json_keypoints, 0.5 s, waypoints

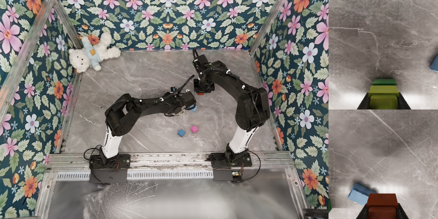R 348 -172 110, 21 -1 -98, 1 -100 1, 30. L 272 -21 41, 44 2 -90, 1 -100 -1, 31. Camera -197 32 959, 46 0 -89, -2 -100 0
{"right": {"points": [323.1, -170.7, 227.7, 348.0, -147.2, 110.0, 348.3, -196.9, 110.7]}, "left": {"points": [219.6, -22.5, 149.2, 272.5, -46.0, 41.0, 272.2, 4.6, 41.8]}}

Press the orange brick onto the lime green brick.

{"right": {"points": [323.3, -170.8, 227.8, 348.1, -162.0, 110.3, 348.3, -182.0, 110.6]}, "left": {"points": [220.4, -22.5, 139.3, 272.8, -30.9, 31.3, 272.7, -10.9, 31.5]}}
